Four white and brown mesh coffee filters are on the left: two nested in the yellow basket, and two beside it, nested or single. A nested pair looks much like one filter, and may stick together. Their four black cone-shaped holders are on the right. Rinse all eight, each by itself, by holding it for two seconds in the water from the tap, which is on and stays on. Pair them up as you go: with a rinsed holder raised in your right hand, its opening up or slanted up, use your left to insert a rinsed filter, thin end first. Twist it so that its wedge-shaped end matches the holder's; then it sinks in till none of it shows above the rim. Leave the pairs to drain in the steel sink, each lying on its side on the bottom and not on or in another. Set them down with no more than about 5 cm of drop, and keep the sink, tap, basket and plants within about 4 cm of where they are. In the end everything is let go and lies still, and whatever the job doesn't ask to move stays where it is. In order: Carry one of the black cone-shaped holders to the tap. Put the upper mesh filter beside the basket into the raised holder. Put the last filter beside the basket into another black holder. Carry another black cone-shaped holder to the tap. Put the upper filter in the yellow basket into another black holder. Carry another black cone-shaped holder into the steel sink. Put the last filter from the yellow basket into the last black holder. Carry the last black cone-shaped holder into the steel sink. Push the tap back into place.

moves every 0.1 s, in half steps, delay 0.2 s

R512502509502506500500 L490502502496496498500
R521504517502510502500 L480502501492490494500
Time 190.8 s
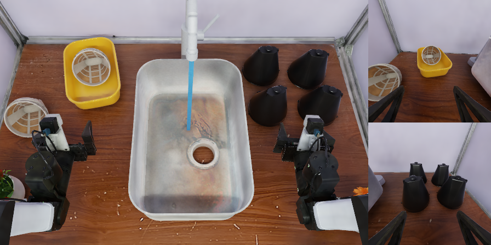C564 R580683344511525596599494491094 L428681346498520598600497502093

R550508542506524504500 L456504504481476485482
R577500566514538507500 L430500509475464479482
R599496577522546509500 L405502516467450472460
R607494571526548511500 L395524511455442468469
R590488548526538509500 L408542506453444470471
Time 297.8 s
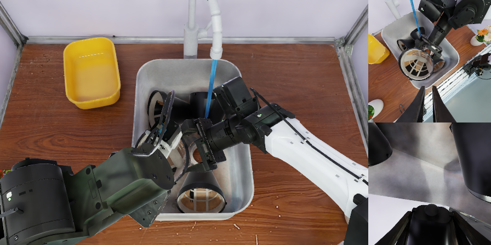C564 R500665316419556482536523410074 L492627295536581546581497441015

R509492522576484465490 L524452587510520462507
R512514551570488459490 L532446592520528461517
R515538569562494453490 L538440592530534459513
R516566579544504450490 L540440592538540462519
R514592583528510449490 L540444594544542464513
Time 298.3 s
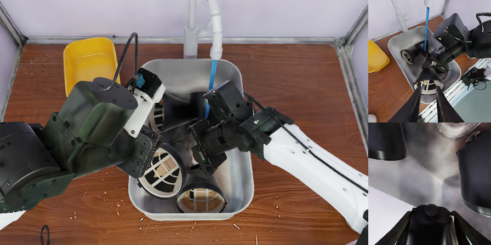C564 R501667318433574498550543425074 L490621314550571550579486441035

R513598573516514455490 L540440594552546468514
R511586565510514460490 L542440592557546471507
R506564552509512470490 L540446580553544476500
R502546544509510476490 L537458568547540482500
R500536534507510482490 L532472544535532490500
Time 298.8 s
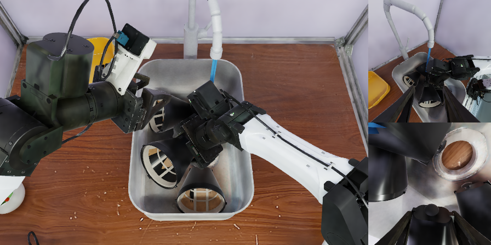C564 R503685329455589506556533424074 L492611332569547555566490425054

R499532530507508486490 L527484525524524493500
R497524524507508488490 L522494511516518495500
R495518522506506490490 L516500511510512496500
R493510520506504492490 L512506511506510498500
R491504518508502494490 L510506510504508498500
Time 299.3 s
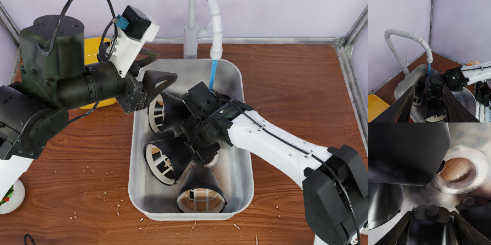C564 R504691331462592507555529422074 L496607336576537553557498418054

R491502516506502496517 L508508510502506498500
R493502514506502496517 L506510506
R491502512506502496516 L504506504
R493504512506502496500
R496506510506502496500
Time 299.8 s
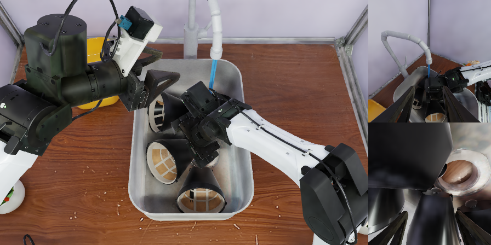C564 R504691332462592508555529422089 L497608337579536550554499416054

R498508506
R500506506
R500504504
hold
hold
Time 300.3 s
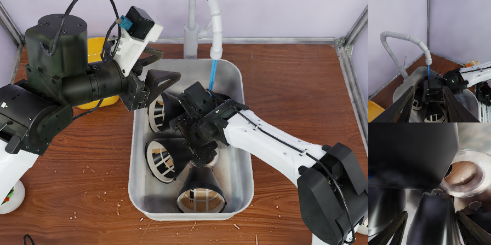C564 R503692334464593511555530422090 L497608338579535550554499416054

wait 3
R500492496500496500500
R500486494502492498500
R503462484510480496500
R507440474516470495500
R518402463526454493500
R530370455534444492500
R552352454541436490500
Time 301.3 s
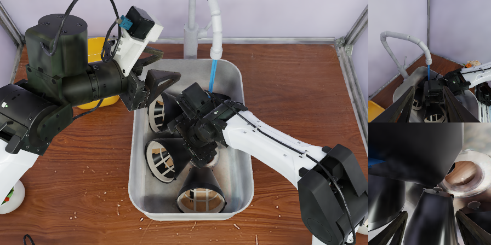C564 R503685331464592513565535433090 L497608338579535550554499416054

R568350453543434486500
R588360460543434482500 L508504504
R604370469543436480500 L516506511
R623384480543438476500 L537514524502500498500
R637394488545438472500 L556518535
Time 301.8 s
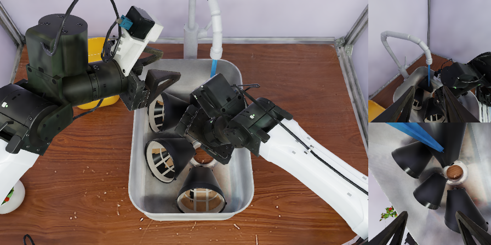C564 R512659324460589524584545469090 L497609338578536551555499416054

R642408495546438464500 L572516541506500494500
R644414497548434458500 L576514546508500492500
R642424503546434452500 L574504547510498490500
R642430505547434446500 L570494545512498491500
R618442501538440450500 L564484539512500491496
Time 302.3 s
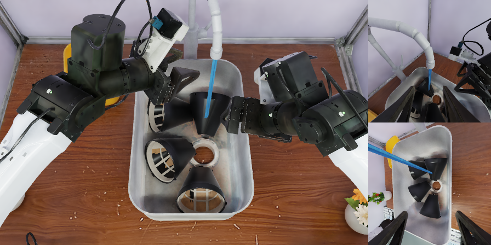C564 R539640327467586539594532509090 L508618347577539550555498417054

R598454499532446453500 L559482533510500490500
R562468493522458465500 L547482524510500492500
R539480490513468477500 L541484516508500492500
R517486487507478486500 L530482507506500494500
R509488486504486492500 L524480503506502494500
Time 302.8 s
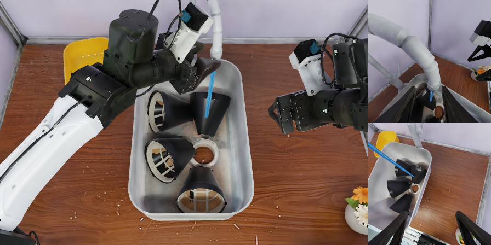C564 R558632330478585548593503538090 L518621354578536552556499417050

R507490488504492498500 L518478501506502494500
R507492488 L514480497506502494500
R504492490 L514484497504502494463
R504492490 L514484497504502496463
R502494490 L510486498504500496481
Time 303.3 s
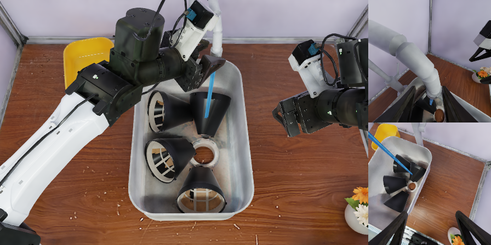C564 R559631329478585549591500541090 L520620354579535551555499416028

R500496490 L502488506504498496492
R498500494 L502486504502500496491
R496504496 L502486504502500496491
R498506500 L502488502
R498506500 L502488502
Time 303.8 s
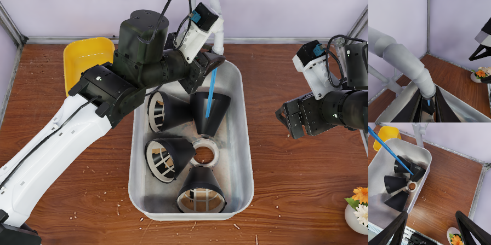C564 R559630328477584550591500542090 L521620353579535551554499416023

R500506500 L502488502
R500506502 L502488502
R500504502 L502488502
L500490502
L496490500
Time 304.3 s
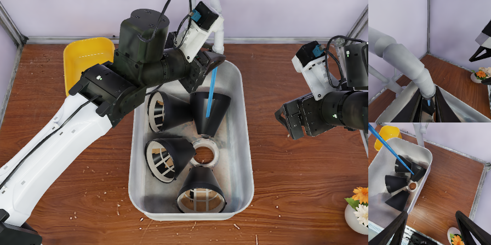C564 R559630328477584549591500542090 L521620354579535551555499416023

L492490500504504496490
L486490499504506498490
L480490497504510498490
L474492495504512498490
L472494491504514498490
L471496487502514500490
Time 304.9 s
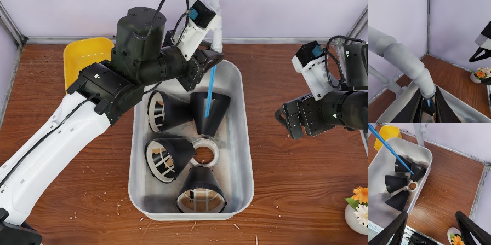C564 R559630328477584549591500542090 L520619355580533550553498415023

L469498483502514502490
L469500481504516502490
L467502478504516504490
L467502476504516504490
L467502476502516504490
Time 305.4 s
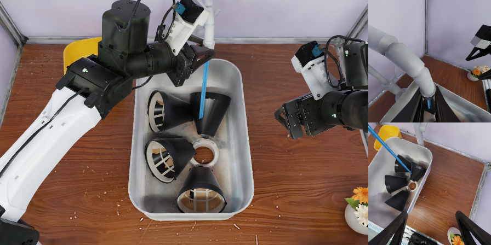C564 R559630328477584549591500542090 L516618355584532545548497412023

L469502477502514504490
L469502475502514504490
L475502475502512504490
L479502475502510504490
L485502477502508504490
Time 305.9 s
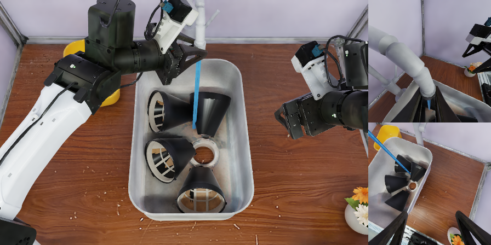C564 R559630328477584549591500542090 L512618355586531539542497409023

L487502477502506504490
L489502477502504504490
L489502477
L489500481
L491496486
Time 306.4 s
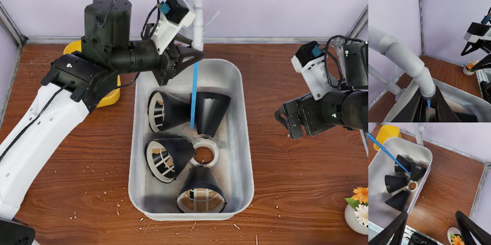C564 R559630328477584549591500542090 L511619353587532537540499408023

L492494490
L494494492
L496492494
L498492494
L500490496
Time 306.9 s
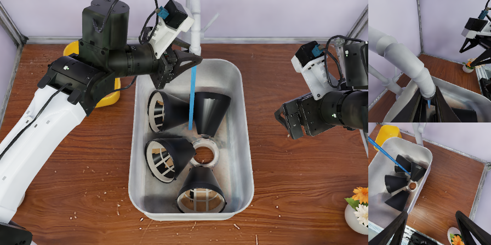C564 R559630328477584549591500542090 L510619352587533537539499408023

L500490496
L502490498
L502490498
L500490498500500496537
L502490498500500496537
L502496500502500498524
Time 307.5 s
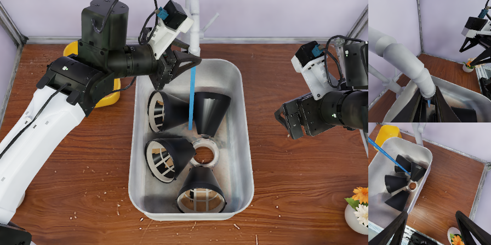C564 R559630328477584549591500542090 L510619352587533537540499408035

L508528510496502504500
L511552517490502508500
L509552516490502510500
L507546512492502508500
L504528504494502506500
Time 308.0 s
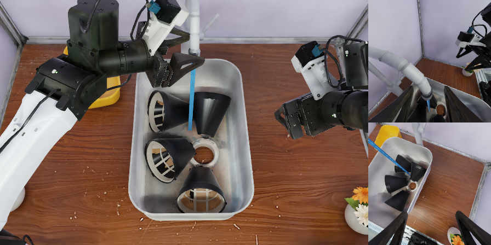C564 R559630328477584549591500542090 L509614351588529539540500409059

L494508496
L488498491
L471490485
L453482478
L428470465502498500500
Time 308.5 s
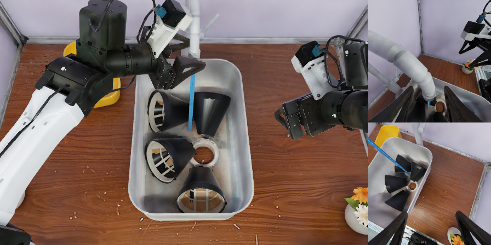C564 R559630328477584549591500542090 L508618352587533537540498408059

L410460448502498500500
L391458433500490504500
L379466428498482508500
L367486424491468512500
L361504424485458515500
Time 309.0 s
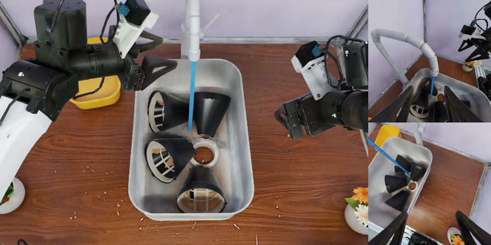C564 R559630328477584549591500542090 L491611347583533544547500412059

L361518428481450517500
L365524436481448519500
L390530451481454517500
L412534462481462513500
L449534478484476509500
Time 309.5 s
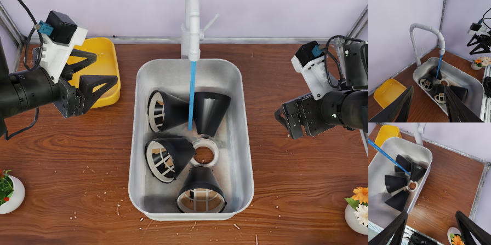C564 R559630328477584549591500542090 L464607334565541564570501429059

L470530489488486507500
L486522493492492504500
L490516494494496504500
L492514496496496502500
L492512496
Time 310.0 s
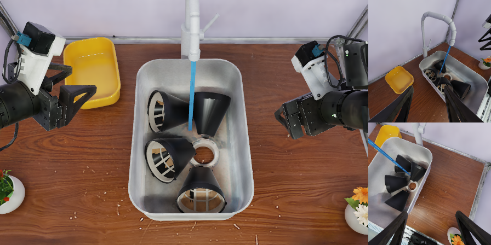C564 R559630328477584549591500542090 L459610331558547567576499435059

L492508498
L494502496
L498498496
hold
hold
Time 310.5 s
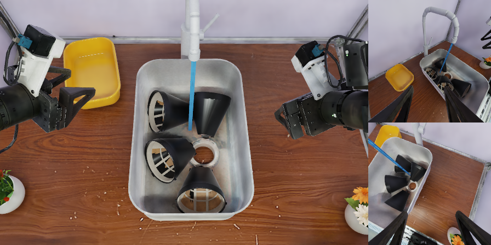C564 R559630328477584549591500542090 L458612331556548567577499436059

hold
hold
hold
hold
hold
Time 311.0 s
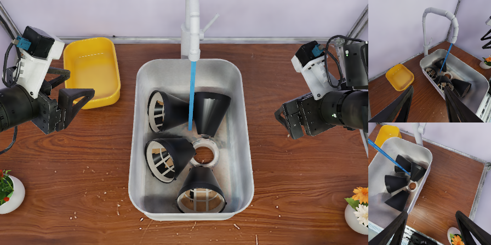C564 R559630328477584549591500542090 L458612331556548567577499436059

hold
hold
hold
hold
hold
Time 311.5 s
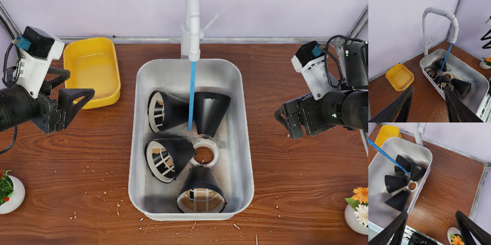C564 R559630328477584549591500542090 L458612331556548567577499436059

hold
hold
hold
hold
hold
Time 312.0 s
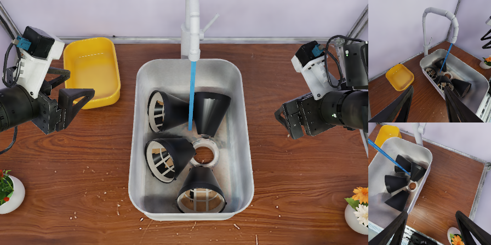C564 R559630328477584549591500542090 L458612331556548567577499436059

done
